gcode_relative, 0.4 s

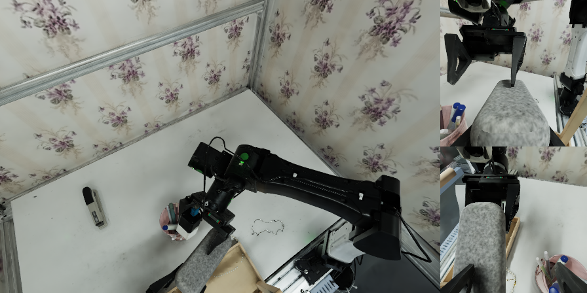R 240 14 236, -30 79 -53, 94 33 -4, 89. L 171 68 215, 31 -95 -2, -95 -31 6, 65. Camera 151 1 757, 44 -28 -86, -54 -84 0

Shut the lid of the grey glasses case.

T1 G91 G1 X-8.2 Y-4.2 Z10.4 A-5.4 B0.7 C0.6 S90.0
T2 G91 G1 X-1.1 Y-0.5 Z0.1 A0.2 B-0.1 C-0.1 S24.7
